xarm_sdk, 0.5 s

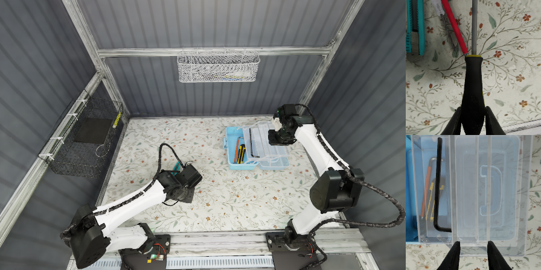R 390 -288 190, 36 0 -93, -3 -100 -1, 29. L 175 144 103, 26 -7 -96, -24 -97 0, 24. Camera -122 54 884, 63 0 -77, -2 -100 -2
right.set_servo_cartesian([390.0, -287.8, 189.7, -179.3, -21.2, -2.2])
right.set_gripper_position(269)
left.set_servo_cartesian([174.9, 143.9, 103.1, 179.7, -15.5, -13.8])
left.set_gripper_position(224)

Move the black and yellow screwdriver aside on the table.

right.set_gripper_position(281)
left.set_servo_cartesian([169.2, 82.5, 113.6, 180.3, -16.4, -7.7])
left.set_gripper_position(0)
